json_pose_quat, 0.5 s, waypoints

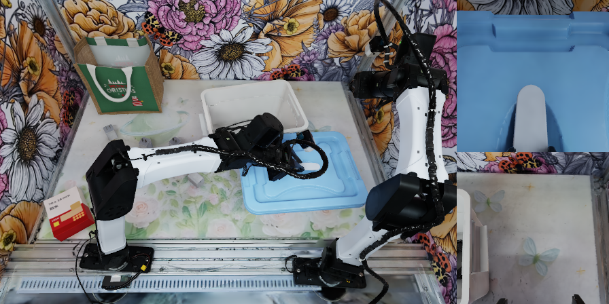R 441 -349 319, 72 12 -68, 15 -99 -1, 40. L 230 -188 211, 12 -84 -52, -99 -15 1, 21. Camera -162 -7 844, 55 2 -83, 6 -100 2
{"right": {"position": [0.441, -0.349, 0.319], "rotation": [0.035, -0.915, -0.065, -0.396], "gripper": 0.040}, "left": {"position": [0.230, -0.188, 0.211], "rotation": [0.322, 0.663, -0.567, 0.368], "gripper": 0.021}}

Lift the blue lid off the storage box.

{"right": {"rotation": [0.035, -0.915, -0.065, -0.397]}, "left": {"position": [0.249, -0.287, 0.079], "rotation": [0.333, 0.643, -0.589, 0.358], "gripper": 0.000}}
